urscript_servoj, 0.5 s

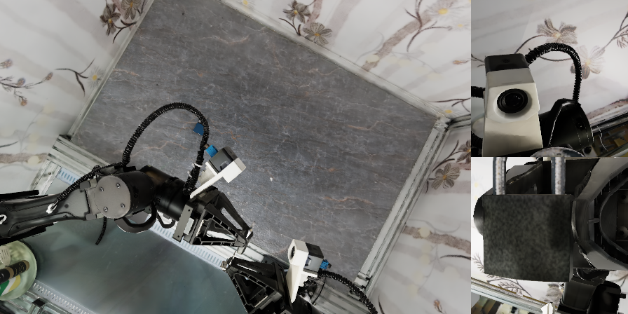R joints 55 43 62 -7 -22 79, 96 -49 487, 20 96 18, 29 12 -95, 14. L joints -48 67 74 7 38 -84, 152 -29 510, 4 -98 18, -30 16 94, 31. Camera 234 31 920, 5 2 -100, 48 -87 1
servoj([0.9673, 0.7438, 1.0786, -0.1249, -0.3814, 1.3802]) # right
rq_move(216) # right
servoj([-0.8360, 1.1646, 1.2977, 0.1292, 0.6576, -1.4626]) # left
rq_move(171) # left

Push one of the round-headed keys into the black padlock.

servoj([0.9696, 0.7435, 1.0852, -0.1168, -0.3777, 1.3739]) # right
rq_move(255) # right
servoj([-0.8360, 1.1646, 1.2962, 0.1274, 0.6573, -1.4625]) # left
rq_move(204) # left
